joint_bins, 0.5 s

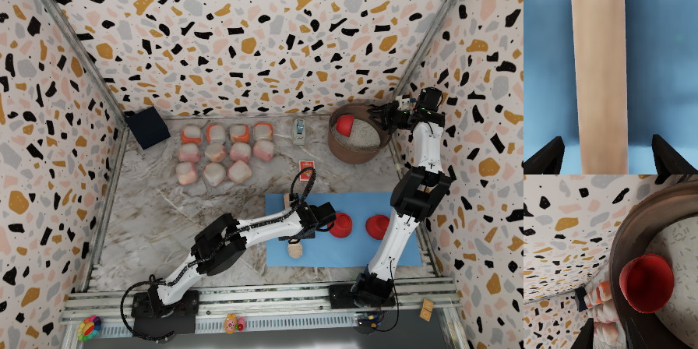R joints -23 136 130 -47 -51 39, 576 -405 201, 66 57 -50, -31 -40 -86, 27. L joints -67 133 107 -59 -13 -69, 216 -108 25, 24 2 -97, 4 -100 -1, 73. Camera -89 21 978, 49 -3 -87, -4 -100 1

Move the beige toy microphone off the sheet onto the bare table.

128 128 128 128 128 128 73 128 128 127 129 128 128 139
